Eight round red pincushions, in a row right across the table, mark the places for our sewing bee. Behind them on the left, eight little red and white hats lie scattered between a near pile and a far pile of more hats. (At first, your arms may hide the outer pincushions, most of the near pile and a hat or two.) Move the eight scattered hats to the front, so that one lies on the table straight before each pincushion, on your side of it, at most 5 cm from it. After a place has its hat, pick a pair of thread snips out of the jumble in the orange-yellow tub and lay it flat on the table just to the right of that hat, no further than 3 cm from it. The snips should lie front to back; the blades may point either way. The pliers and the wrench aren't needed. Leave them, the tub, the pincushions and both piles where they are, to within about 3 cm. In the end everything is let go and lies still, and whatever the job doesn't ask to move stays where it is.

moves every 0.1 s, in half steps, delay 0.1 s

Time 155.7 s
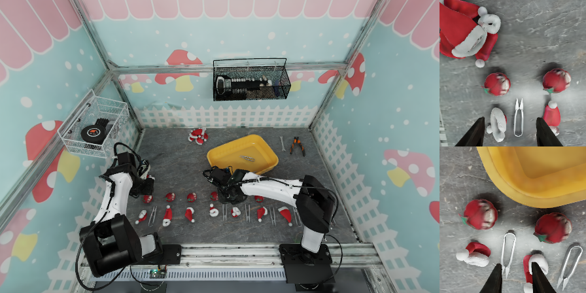C551 R509702335492598520599505515031 L416693339499598522600501501050

R532444566500456504506
R530450566500454506500
R528454570502452506500
R528462570502452506500
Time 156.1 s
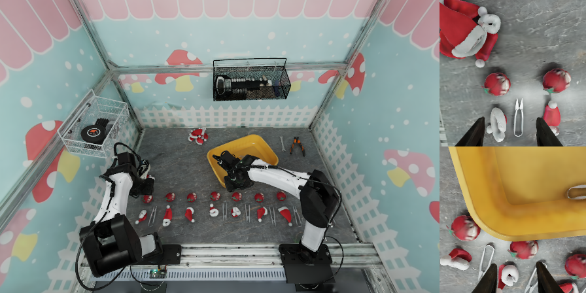C551 R516697347490598518595504530039 L416693339499598522600501501050

R528472570500450504500
R528482570500450504500
R528492570498450502500
R528494568498450504500
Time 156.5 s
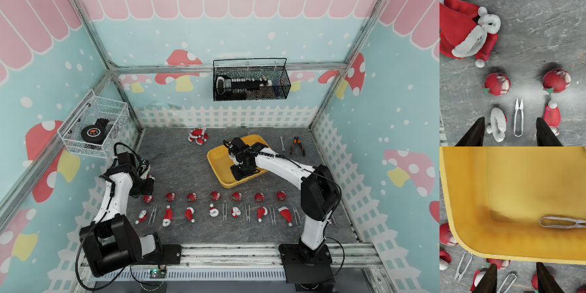C551 R524694361487598517587503549039 L416693339499598522600501501050

R526494571500450504500
R528496570500450506500
R528500568500450506500
R528504568500452506500
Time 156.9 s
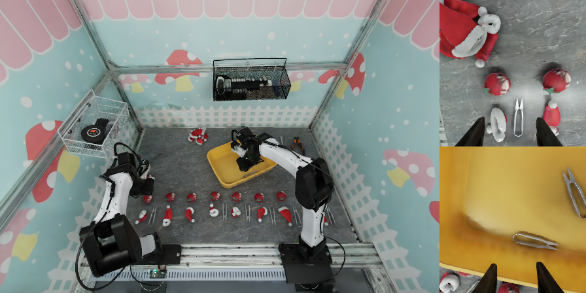C551 R530695372486598515577502563039 L416693339499598522600501501050

R528508566500452506500
R528510566498454506500
R528512566498456506500
R528516564498456506500
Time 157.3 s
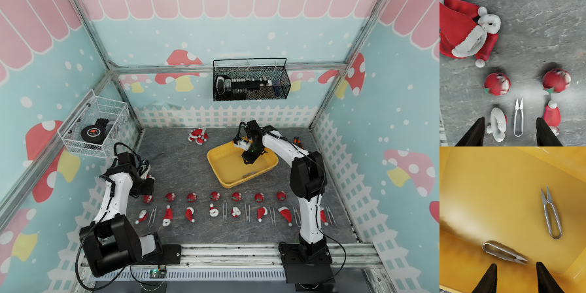C551 R537699387483598513563500578039 L416693339499598522600501501050

R526524559498458506500
R521528551498460508500
R512520531496470508500
R505522522496474508500
